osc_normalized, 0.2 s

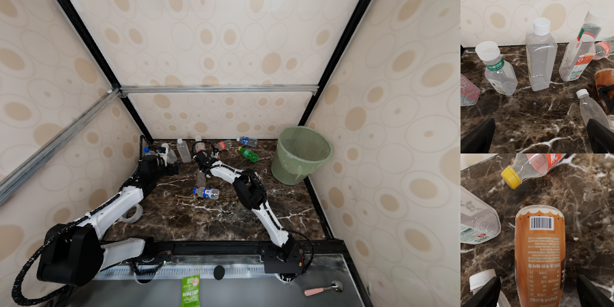R 469 51 53, 67 -3 -74, -26 -95 -20, 80. L 396 264 178, 86 -9 -50, -11 -99 0, 94. Camera -59 -59 799, 64 -1 -77, -1 -100 1

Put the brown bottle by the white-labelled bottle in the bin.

[0.016, 0.002, -0.045, 0.003, 0.003, -0.002, -0.70, 0.000, 0.000, 0.000, 0.000, 0.000, 0.000, -1.00]
